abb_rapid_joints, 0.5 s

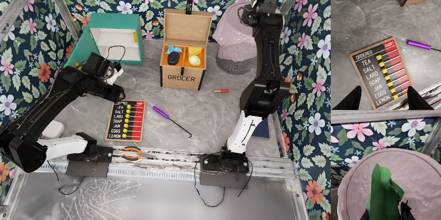R joints -5 110 121 -40 4 3, 550 -362 356, 86 -16 -48, -17 -99 1, 33. L joints -26 61 61 -64 7 -6, 214 184 191, 33 -27 -90, -38 -92 14, 62. Camera -197 -49 878, 46 3 -89, 7 -100 0
T_ROB_R: MoveAbsJ [-5.1,109.5,121.0,-39.5,4.5,3.0], vmax, fine, tool0;
T_ROB_R: g_MoveTo 33.4;
T_ROB_L: MoveAbsJ [-25.9,61.3,61.0,-63.8,6.8,-6.4], vmax, fine, tool0;
T_ROB_L: g_MoveTo 61.9;

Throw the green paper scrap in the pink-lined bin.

T_ROB_R: MoveAbsJ [-7.5,112.0,123.5,-34.6,1.0,1.2], vmax, fine, tool0;
T_ROB_R: g_MoveTo 0.0;
T_ROB_L: g_MoveTo 61.7;
